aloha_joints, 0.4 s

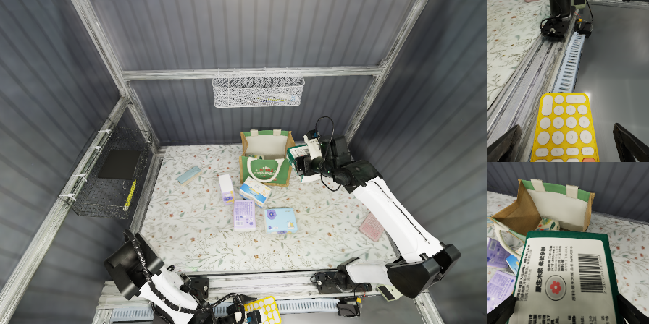R joints 21 78 84 -46 5 5, 364 -179 316, 73 20 -65, 25 -97 -2, 79. L joints -133 74 17 12 -46 -36, -94 30 71, 19 -85 -50, -98 -22 1, 90. Camera -101 66 903, 62 -1 -78, -4 -100 -1
[-2.325, 1.294, 0.291, 0.213, -0.796, -0.631, 1.00, 0.361, 1.361, 1.468, -0.811, 0.089, 0.081, 0.87]

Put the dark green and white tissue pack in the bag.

[-2.325, 1.294, 0.291, 0.213, -0.796, -0.631, 1.00, 0.416, 1.634, 1.795, -0.893, 0.275, 0.239, 0.41]
